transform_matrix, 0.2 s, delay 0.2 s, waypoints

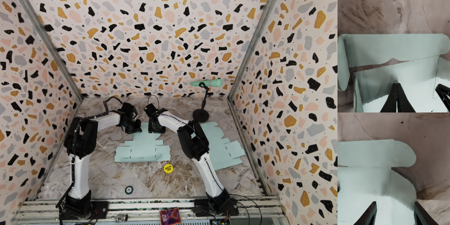R 423 -12 29, 27 11 -96, 1 -99 -11, 51. L 438 95 15, 20 -44 -88, 1 -89 45, 0. Camera -142 -67 858, 66 -3 -75, -2 -100 1
right matrix: 0.962 0.009 0.274 0.423 -0.021 -0.994 0.107 -0.012 0.274 -0.108 -0.956 0.029; gripper: 0.051
left matrix: 0.980 0.014 0.197 0.438 0.101 -0.895 -0.435 0.095 0.170 0.447 -0.878 0.015; gripper: 0.000

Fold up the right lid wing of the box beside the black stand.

right matrix: 0.962 0.024 0.271 0.421 -0.014 -0.991 0.137 0.000 0.272 -0.135 -0.953 0.040; gripper: 0.050
left matrix: 0.985 0.029 0.171 0.432 0.098 -0.906 -0.412 0.099 0.143 0.423 -0.895 0.002
